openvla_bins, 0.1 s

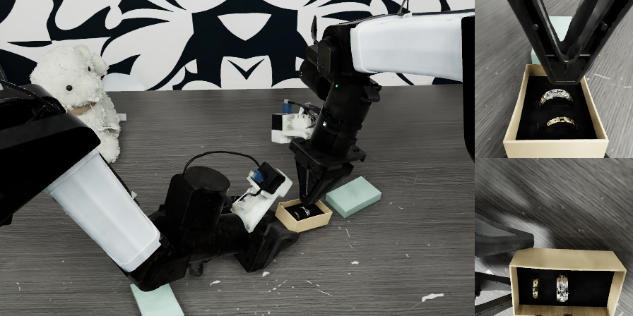R 111 57 681, -24 83 51, 80 -13 59, 15. L 70 109 697, 79 -1 62, 52 54 -66, 46. Camera 570, -4 -75 -66

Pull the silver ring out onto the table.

128 130 129 128 128 128 42 128 128 128 128 128 128 124
